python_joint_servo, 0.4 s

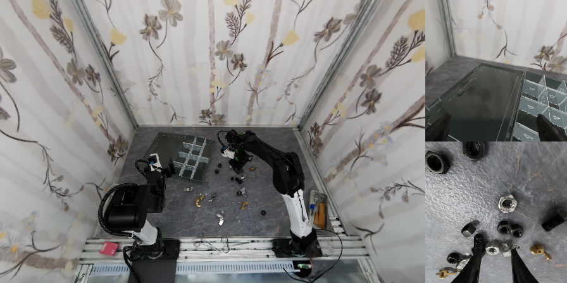R joints 31 130 112 -73 1 -18, 376 -80 69, -2 -3 -100, 75 -66 0, 32. L joints 1 91 14 68 -6 -8, 377 323 132, 98 10 -16, 12 -98 12, 93. Camera -125 80 907, 63 -2 -77, -1 -100 2
right.servo_j([0.533, 2.270, 1.947, -1.268, 0.012, -0.310])
right.gripper.move(0.032)
left.servo_j([0.024, 1.596, 0.246, 1.186, -0.113, -0.144])
left.gripper.move(0.093)

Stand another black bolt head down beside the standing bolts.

right.servo_j([0.581, 2.323, 1.985, -1.417, 0.047, -0.286])
